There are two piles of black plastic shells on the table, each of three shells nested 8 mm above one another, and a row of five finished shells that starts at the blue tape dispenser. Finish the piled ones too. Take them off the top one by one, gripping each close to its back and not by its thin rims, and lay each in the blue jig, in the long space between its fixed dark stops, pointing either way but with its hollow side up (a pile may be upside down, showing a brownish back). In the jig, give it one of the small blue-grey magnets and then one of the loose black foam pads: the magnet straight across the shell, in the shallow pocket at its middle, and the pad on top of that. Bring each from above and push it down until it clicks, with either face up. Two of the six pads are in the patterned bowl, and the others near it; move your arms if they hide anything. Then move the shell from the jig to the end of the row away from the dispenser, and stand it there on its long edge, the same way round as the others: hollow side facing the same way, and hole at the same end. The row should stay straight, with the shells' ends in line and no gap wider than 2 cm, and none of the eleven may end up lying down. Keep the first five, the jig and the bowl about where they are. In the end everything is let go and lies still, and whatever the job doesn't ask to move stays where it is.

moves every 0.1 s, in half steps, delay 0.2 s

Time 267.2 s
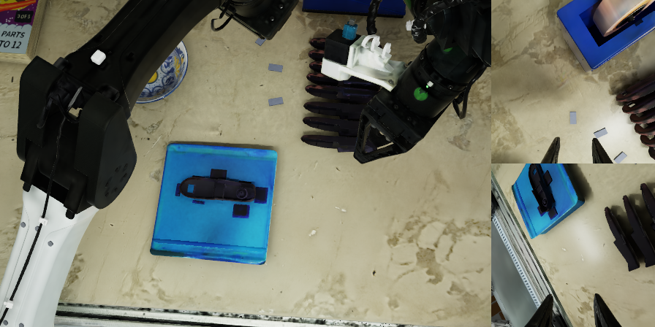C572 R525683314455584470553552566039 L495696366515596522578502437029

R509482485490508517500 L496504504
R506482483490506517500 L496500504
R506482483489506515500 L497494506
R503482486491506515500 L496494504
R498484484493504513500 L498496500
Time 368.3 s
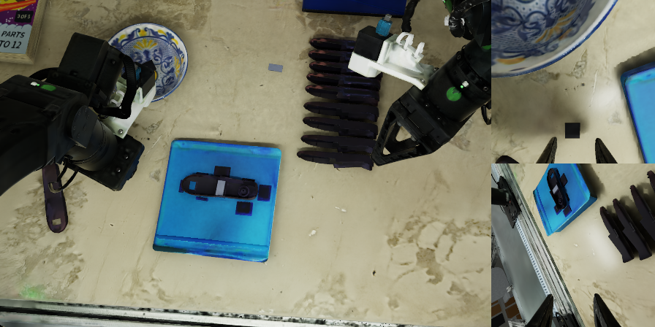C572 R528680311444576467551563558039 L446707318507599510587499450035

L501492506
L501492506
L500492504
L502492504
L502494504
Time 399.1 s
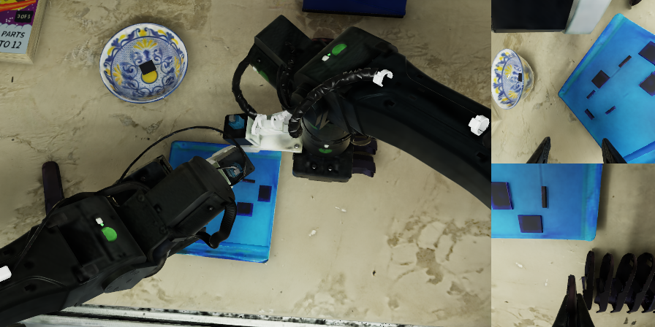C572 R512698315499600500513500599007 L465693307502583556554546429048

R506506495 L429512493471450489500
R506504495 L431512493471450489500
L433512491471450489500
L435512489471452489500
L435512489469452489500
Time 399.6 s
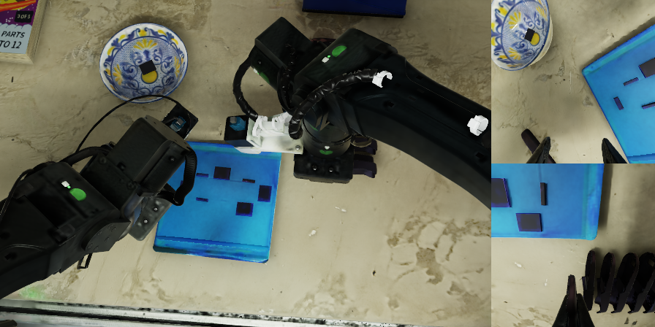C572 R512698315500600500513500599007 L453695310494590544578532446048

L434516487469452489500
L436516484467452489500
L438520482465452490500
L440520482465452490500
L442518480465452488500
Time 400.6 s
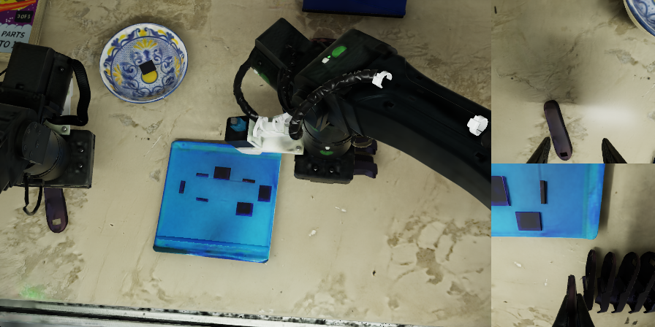C572 R512698315500600500513500599007 L430698316494598518600507500048

L473510471473474489500
L471510471473472491500
L475510472473476493500
L487512469475484494500
L493516469478490496500
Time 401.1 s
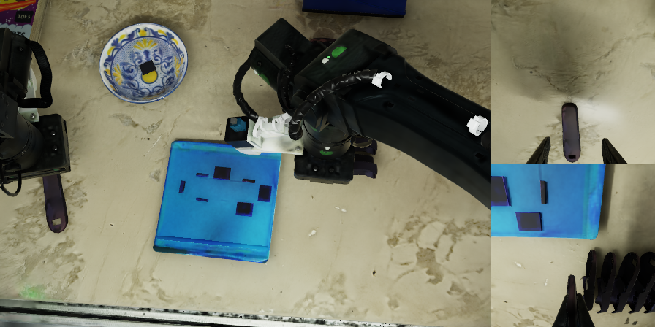C572 R512698315500600500513500599007 L423700317497599510598501517048

L497520468479494496500
L495524468482494498500
L495524468482494498500
L495522466482494498500
L494520462480494498500
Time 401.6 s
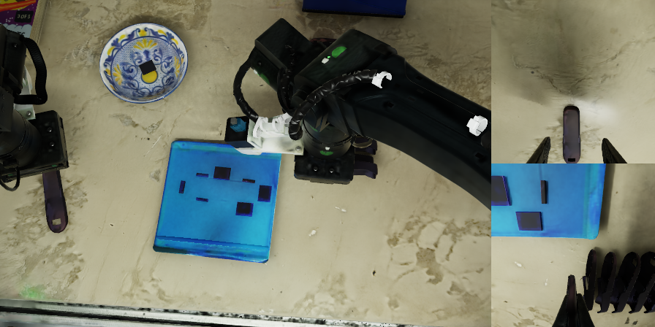C572 R512698315500600500513500599007 L423701317499600508598500521048

L494518460480494500500
L494518460480496500500
L494518460480496500500
L494514462480496500500
L495508470484496500500
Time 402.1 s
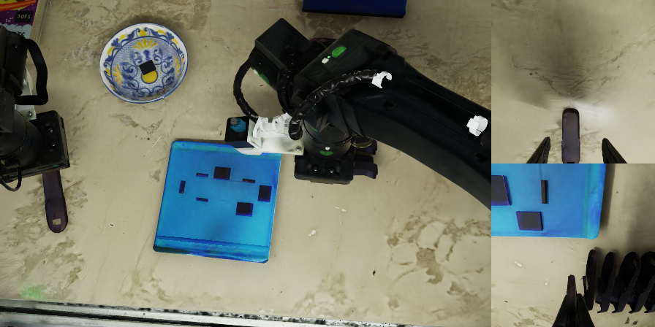C572 R512698315500600500513500599007 L423702317499600508598499521048

L498502480490498499500
L499500490
hold
hold
hold
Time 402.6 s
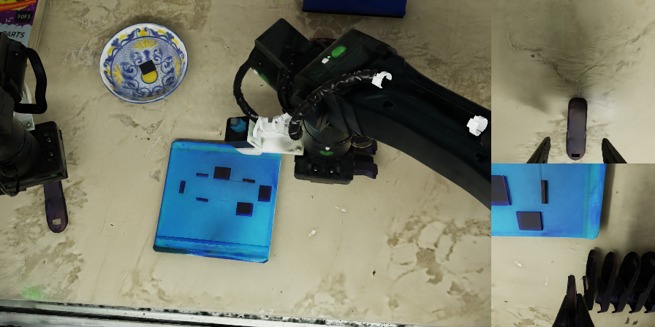C572 R512698315500600500513500599007 L422704313499600499597501523048

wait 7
R500516502 L502506504502502500500
R500528504500500498494 L504512504
R501536506 L504516504502504500500
R497534510 L506518501
R497532510 L506520501
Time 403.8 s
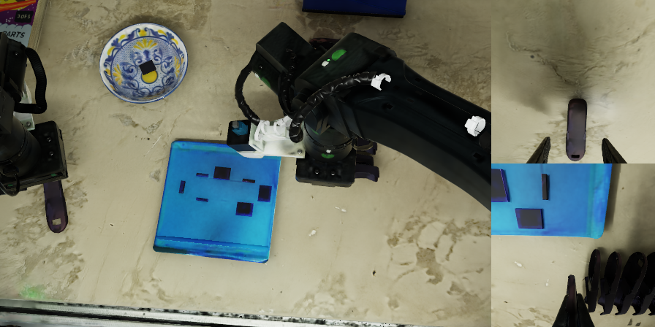C572 R513701314501600499513501599007 L422704313499600500597501523048

R495528513 L506522501
R495526513 L504522500
R495522513 L504518500
R497522510 L504518502
R499524510 L504520502
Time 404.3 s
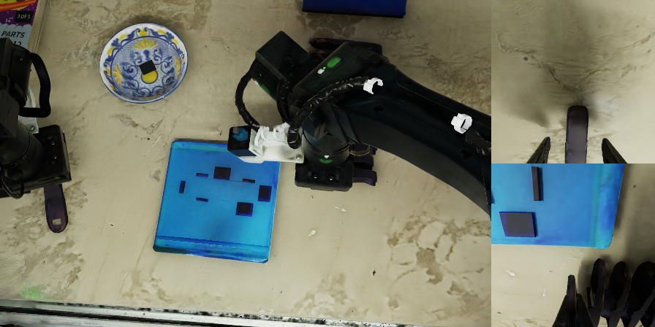C572 R513705314501600499513501599007 L422707313499600500597501523048

R499522510 L504520500
R499518510 L504514500
R499512510 L506508499
R499510510 L506504499
R499510510 L506504497
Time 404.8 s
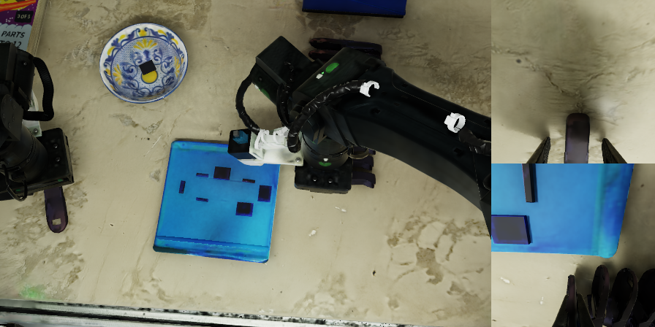C572 R513707314501600499513501599007 L422710313499600500597501523048

R501508508 L504504498
R501506506 L504504498
L504504498
hold
hold
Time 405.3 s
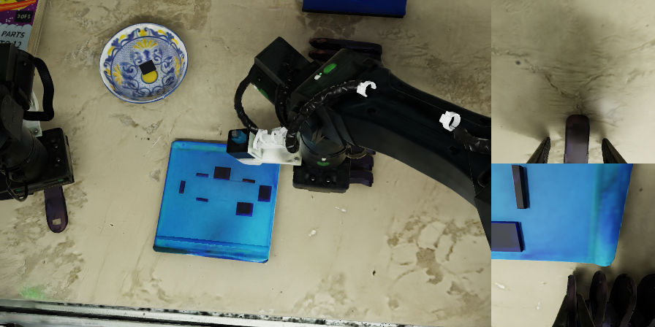C572 R512708315501600500513500599007 L422710313499600500597501523048

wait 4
R500502500
R500506500
R500506500
R500506500
R500502500500502498514 L500500500500500500460
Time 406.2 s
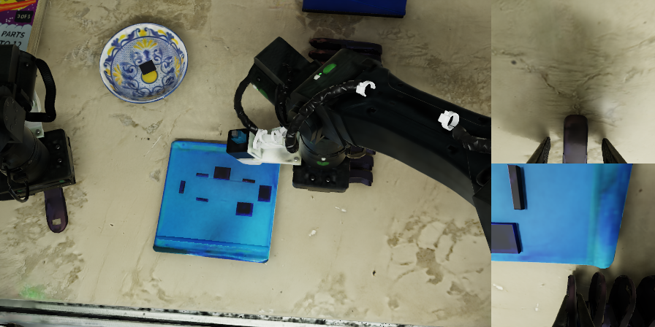C572 R512709315501600500512500599007 L422711313499600500598501522048

R500502500500502498508 L500500500500500500460
R496480504502502502506 L499478506502500500473
R491456509506500503500 L499456512506500499475
R491442507507500505500 L499440510506500499475
R493430507507500505500 L499426514508500501475
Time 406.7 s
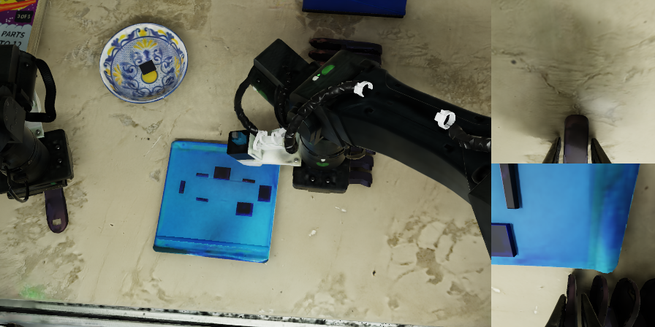C572 R513709315502600499512500599015 L422710313499600500598501522026

R496410502505500506500 L511438509512496495490
R496394498504500504500 L522456504515494490490
R496406498511496509540 L542468502522488480490
R499428494515490513540 L555470502527482471490
R505448493522482518523 L565470509530478463490
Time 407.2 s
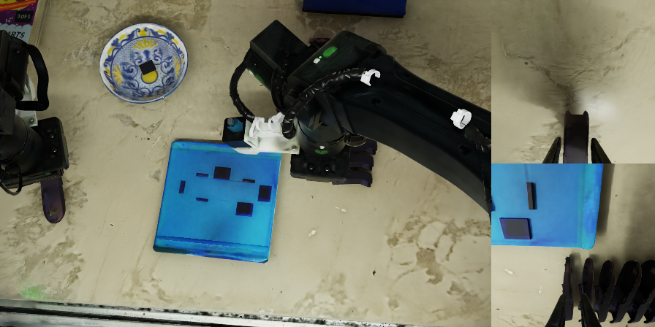C572 R511700317501600501512499599024 L424702315502600505598497522026

R504458498527474523500 L570466519534478458490
R495456507535470529500 L573460527536478454490
R485450514540468534500 L575454528535480452490
R480448520542466536500 L578448532535482450490
R478448520542464538500 L580446534535486448490
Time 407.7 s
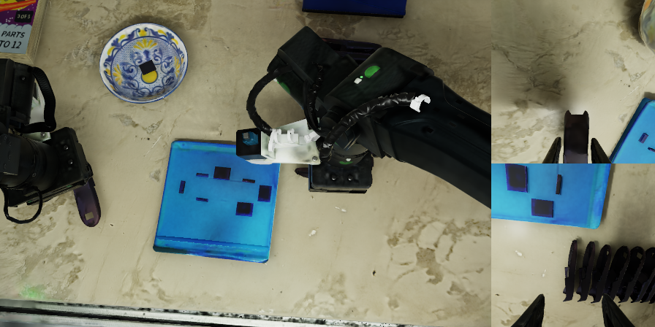C572 R515694314492599511501489599055 L436699313521596520592474529026

R474448519542464540500 L580444532533490444490
R472446517542462540500 L580440534532492442490
R470444517542462540500 L582436534530496441490
R468440517542460540500 L584430534530498441490
R469440515544460542500 L584426532528504441490
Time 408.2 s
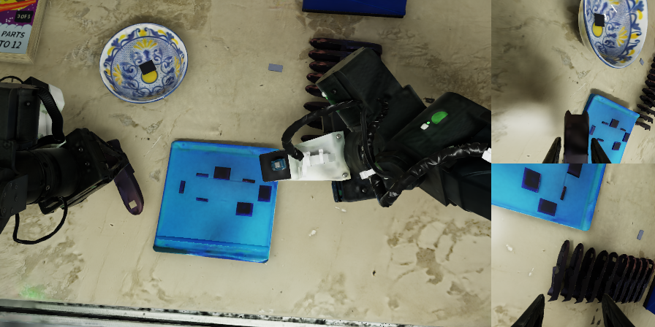C572 R516690315470591528485466593055 L451694315547580537576442528026

R469438513544460542500 L584422532528506439490
R469436509544458542500 L583420530526510439490
R467432511546458541500 L585420527526514439490
R469432509546458541500 L587420525522520439490
R469430507546458541500 L585420523522522441490
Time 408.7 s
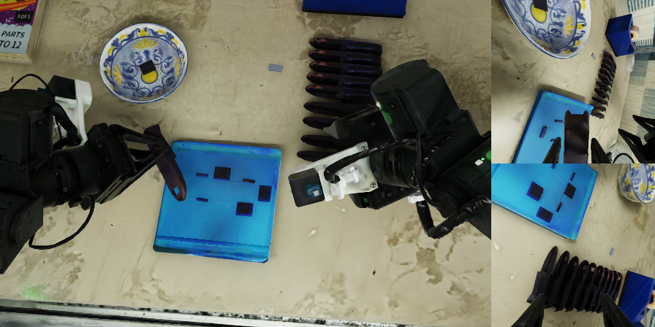C572 R516687315451579536475447581055 L464688317569560541557420520026

R470428505548456541500 L585414522520526442490
R470426503548456541500 L584410518522530443490
R472424499550456541500 L582408516521534446490
R474424497550454541500 L582406514521536448490
R475422494550454539500 L582400514523540449490
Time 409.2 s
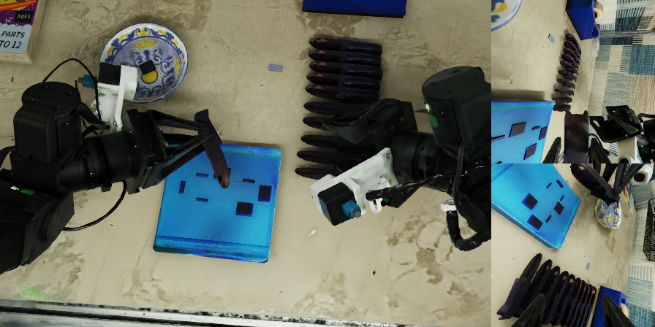C572 R515683316430561538472428564055 L479683319588535531533406513026

R477422494550454539500 L582392516525542451490
R477428490550454539500 L570396513526540457490
R481438488548454537500 L559408506522536464490
R482440486548454537500 L542422502519528472490
R484436486550454537500 L532436499518524478490
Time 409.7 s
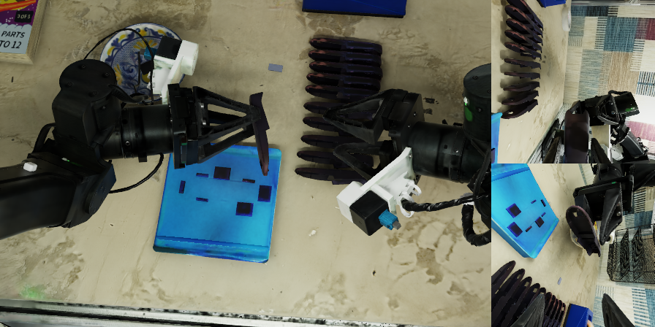C572 R514677317413538532477412541055 L494676322599512511512401507026

R486434483550454537500 L520446500514516482490
R490436479550454535500 L514454501515512486490
R492438479552456535500 L508462501513508489490
R496440476552456535500 L506466503513506491490
R479452476539466526500 L504470504511504493490
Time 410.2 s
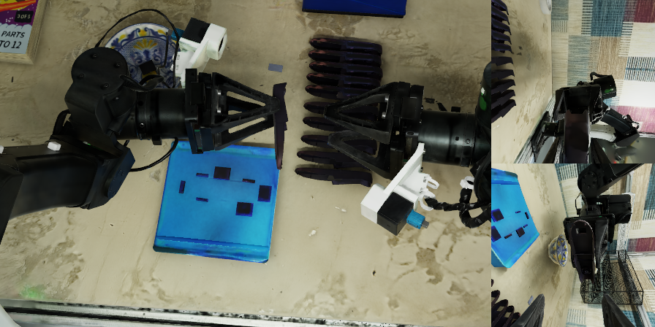C572 R513672318403515518488402517055 L499671321600503500503400504026

R469458473528476517500 L505470506511502493490
R463462476519484510500 L505470506511502493490
R464472480513490507500 L502474504509502493490
R471482491507494505500 L502484502508502495490
R476486496504498504500 L500494500
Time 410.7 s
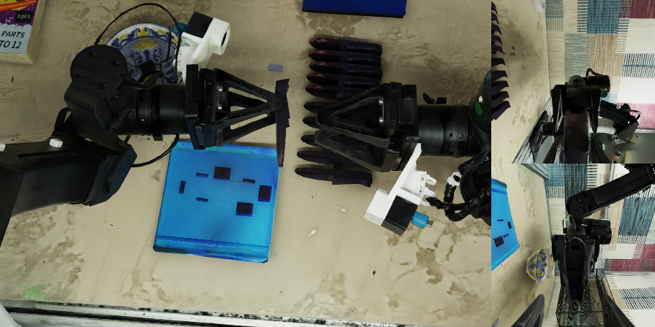C572 R509669315400502504498400501055 L499668322600501499501400500026

R478486500
R478484502
R476484504
R478484504
R484482506504500504500
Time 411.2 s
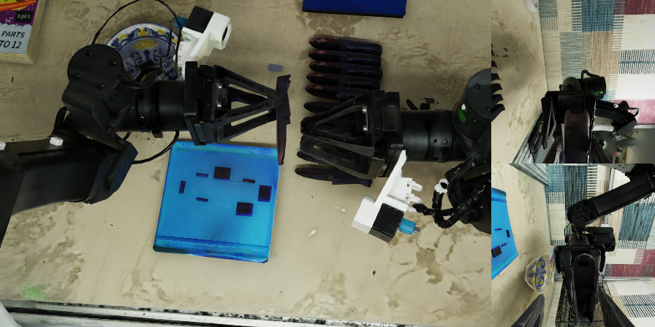C572 R505670313400502502498400502055 L499666322600499498499400498026

R490480505504500504500
R493478507506500503500
R492480505504500504500
R492480505504500504500
R494482505504500504500
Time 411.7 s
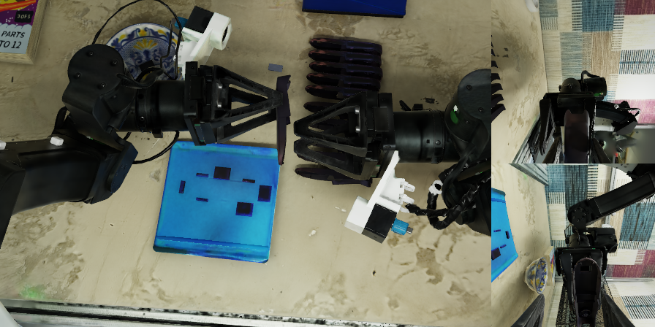C572 R503670314400502502498400502055 L499667322600499498499400498026

R494482503
R496488500
R498492500
R500494500
R500496500
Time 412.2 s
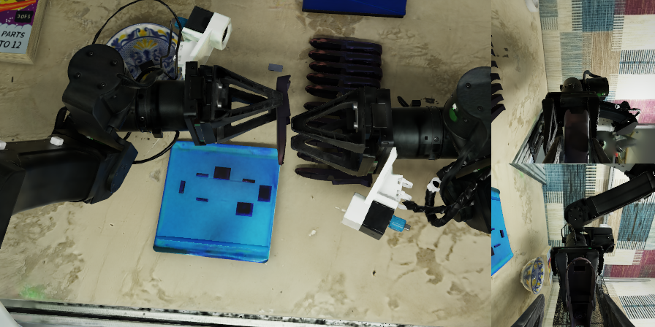C572 R502668314400501502499400501055 L499667322600499498499400498026

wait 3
R500494500
R500492500
R494492501
R488492499
R484494498
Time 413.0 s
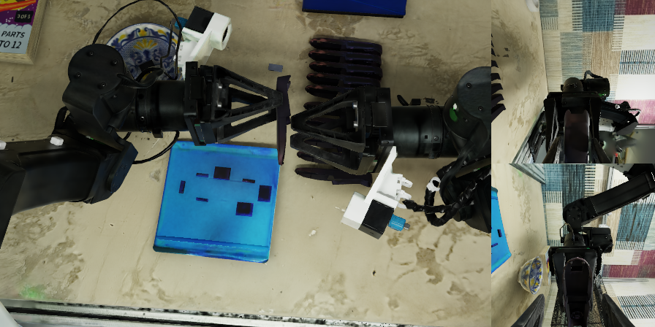C572 R502668314400500502500400500055 L499667322600499498499400498027

R488496499
R490498501
R490500503
R492500501
R496502500
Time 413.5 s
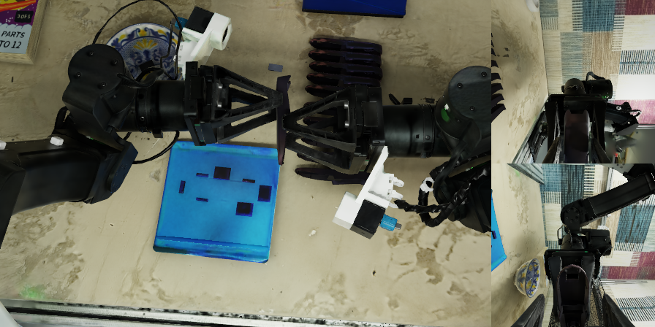C572 R500667314400500501500400499055 L499667322600499498499400498027

R500504502498502498460
R500504502498502498460
R500504500498500498462
R500500500500500500475
R500500500500500500475
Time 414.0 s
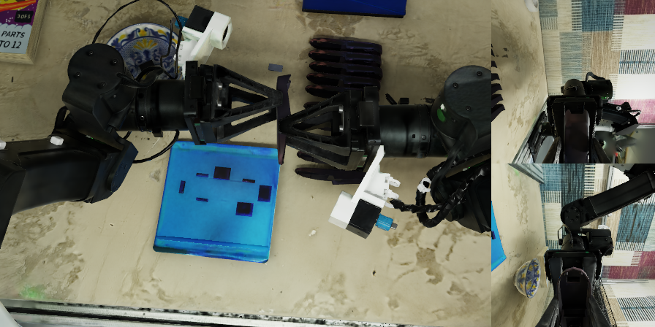C572 R499667314400500502500400499027 L500666322600499498499400498027

R500500500500500500475
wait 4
L500502500498500500522
L500502500500500500522
L500500500500500500520
hold
hold
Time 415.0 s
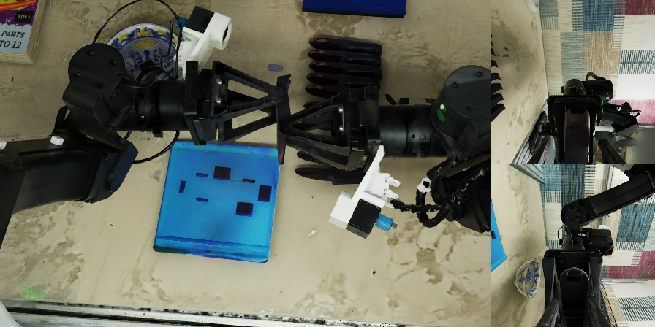C572 R499667314400500502500400500027 L500667322600499498499400498047

hold
R514500503 L484500502
R528500503500502500490 L466500503500498500500
R538500502 L456500500
R544502498 L447498497
R525508485493500495490 L447496493506496503480
R504514479487504491490 L445494492511490505480
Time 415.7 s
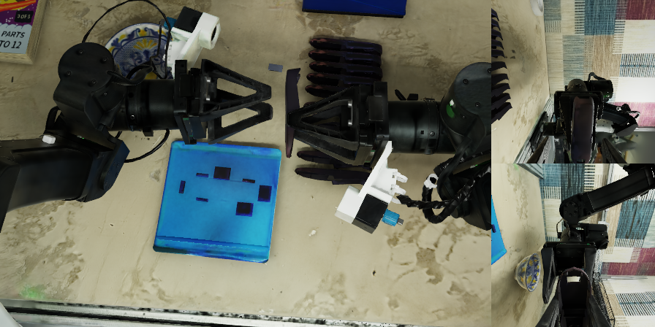C572 R502666316400500505500400499027 L495668323600500500500400500048

R488520481480512484490 L431498493515480513489
R480530486474520479490 L419508496518472518500
R487536495474520479490 L438512498514476517500
R490546501469526475490 L436522503512474521500
R488552505465530473490 L430532505511472527500
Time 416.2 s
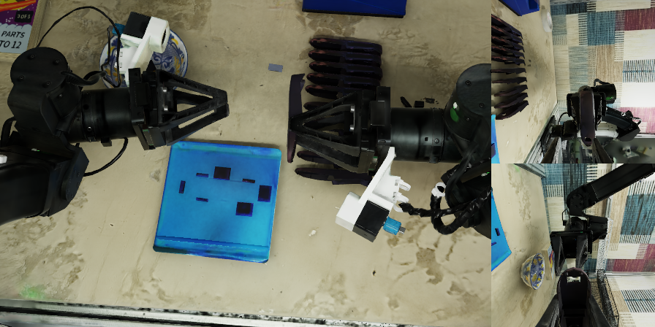C572 R501665313401507510494400507027 L481668324599506513507401493029

R482548502465534469490 L416536507510468535500
R482544504463536470490 L414534505512468541500
R483540512463540470490 L420540500509472547500
R486540516463542470490 L420544502505476552500
R487540513463542468490 L422540504505480554500
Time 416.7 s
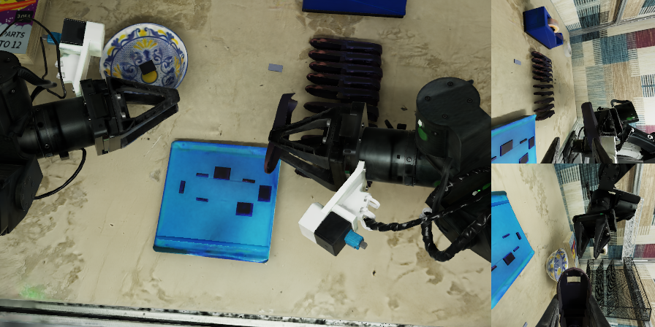C572 R497671312406524522482405525026 L468672326592521532526404488029

R489540511461542468490 L424534502506484556500
R491536511463542470490 L429532497504490558500
R493536511463544470490 L431528495502492558500
R493542509463542468490 L431526495500498560500
R491548509461542468490 L433524493498500561500
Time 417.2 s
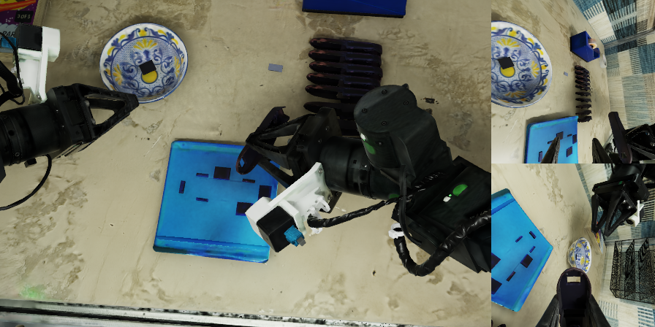C572 R491675313420548535473418550026 L453679328575550544559420490029

R493556507458542466490 L435522493496504559500
R494556503458542466490 L437524492494506559500
R496552500460542466490 L441528490488510558500
R496550498460542466490 L444526488486514558500
R498550496460542466490 L448524487484516556500
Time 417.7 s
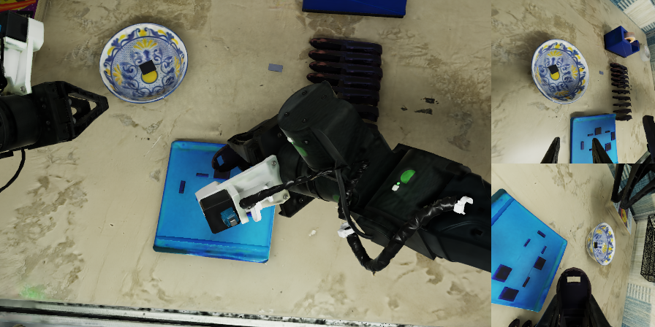C572 R486680313437567538473434570026 L443682329556571543581442489029

R497552494460540466490 L450520485483520554500
R499554492460540466490 L454518485479522552500
R501554490460540466490 L458516484477524551500
R501552486460538464490 L462514482475528549500
R502550484460538464490 L464514478473528547500
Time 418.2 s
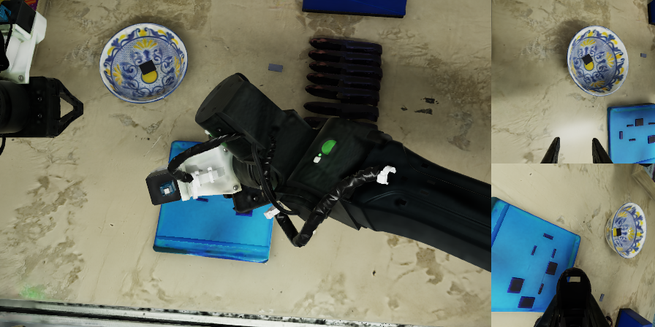C572 R481684314459584535481455587026 L434685330534589532594470483029

R502550482460538464490 L465512475470530545500
R506552479458538462490 L467508475470532543500
R508552477458538462490 L471506475468534541500
R509552473458536460490 L475502472466534540500
R513550471458534460490 L481500474473524527500
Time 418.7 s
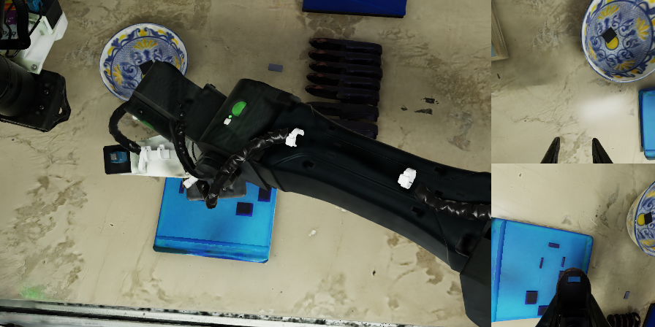C572 R474690314482596521498478597026 L428688331511599513594494466029

R515546466460532464490 L485498471480514518500
R520542464463526468490 L487496473487504509500
R526540463469518473490 L492494479491502507500
R529538467476510478490 L494492484494500505500
R527540471480504484490 L497492486494500503500
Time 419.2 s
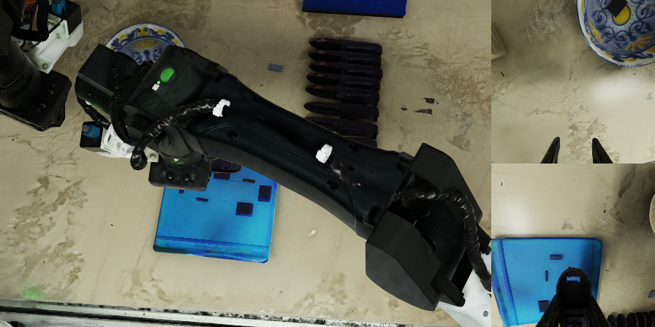C572 R471694315497599510513491599026 L427689329501600503590500456029

R520540478485502487490 L499494490
R514542480485502489490 L499494494
R514540482487500489490 L500498496
R514538482487500489490
R514538482487500489490
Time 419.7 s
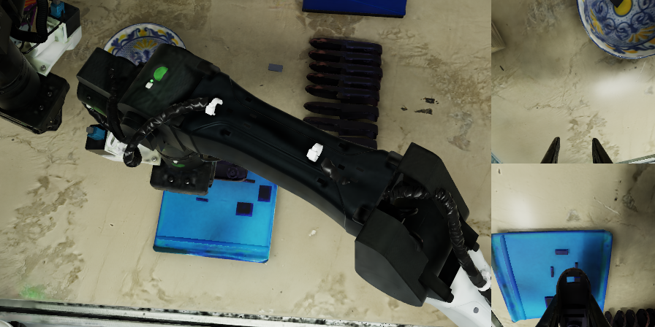C572 R473695313502600505515494599026 L426688327500600500590500456029

R514536482487500489490
R514536482487500489490
R513530485489500491490
R511518489491500495490
R506506495
